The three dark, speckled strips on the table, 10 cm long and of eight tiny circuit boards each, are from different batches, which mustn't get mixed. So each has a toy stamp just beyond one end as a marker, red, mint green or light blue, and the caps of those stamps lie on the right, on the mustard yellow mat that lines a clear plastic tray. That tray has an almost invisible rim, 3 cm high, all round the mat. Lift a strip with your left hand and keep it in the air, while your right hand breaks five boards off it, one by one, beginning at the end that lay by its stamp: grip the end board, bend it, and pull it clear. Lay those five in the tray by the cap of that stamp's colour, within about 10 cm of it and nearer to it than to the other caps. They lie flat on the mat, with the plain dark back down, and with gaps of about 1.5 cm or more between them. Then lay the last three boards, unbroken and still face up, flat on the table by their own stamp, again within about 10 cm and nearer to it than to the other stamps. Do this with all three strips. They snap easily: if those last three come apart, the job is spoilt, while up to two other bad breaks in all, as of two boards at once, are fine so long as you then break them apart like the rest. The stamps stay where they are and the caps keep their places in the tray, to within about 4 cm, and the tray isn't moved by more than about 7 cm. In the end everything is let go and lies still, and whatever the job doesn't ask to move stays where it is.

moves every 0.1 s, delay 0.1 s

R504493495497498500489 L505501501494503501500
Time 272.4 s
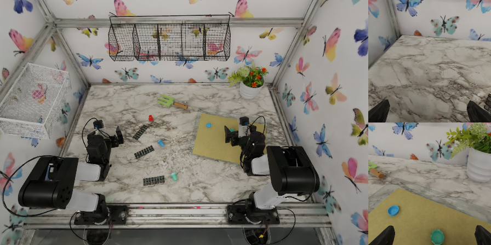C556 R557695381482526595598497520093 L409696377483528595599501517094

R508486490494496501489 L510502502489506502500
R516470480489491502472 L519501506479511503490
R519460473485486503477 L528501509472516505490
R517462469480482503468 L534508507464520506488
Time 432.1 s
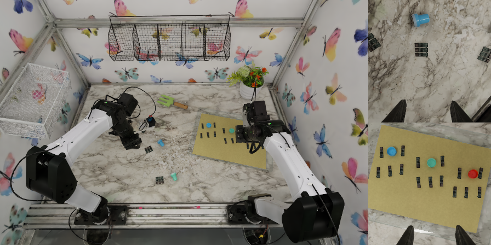C556 R559680358501589545600500499048 L445687352514599507545500411054

hold
hold
hold
hold
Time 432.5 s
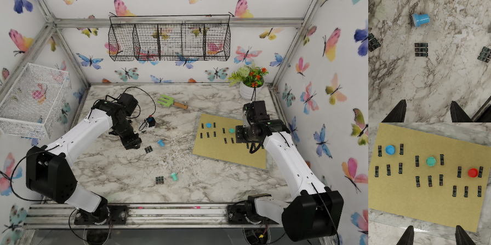C556 R559681358501590544600499499048 L445687352514599507545500411054

hold
hold
hold
hold
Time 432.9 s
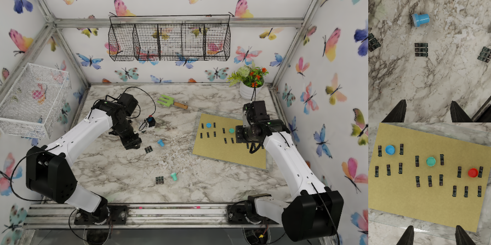C556 R559681358501590544600499499048 L445687352514599507545500411054

hold
hold
hold
hold
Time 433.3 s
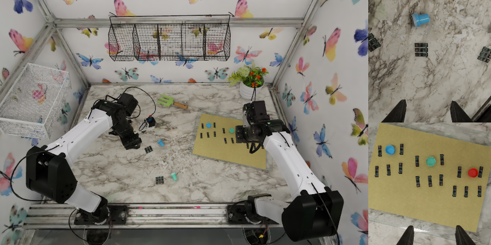C556 R559681358501590544600499499048 L445687352514599507545500411054

hold
hold
hold
hold
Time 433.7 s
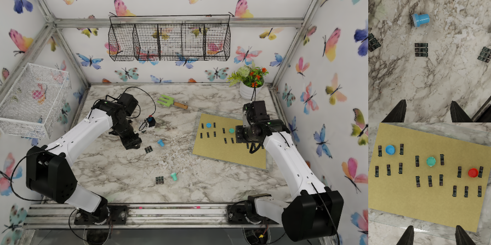C556 R559681358501590544600499499048 L445687352514599507545500411054

done
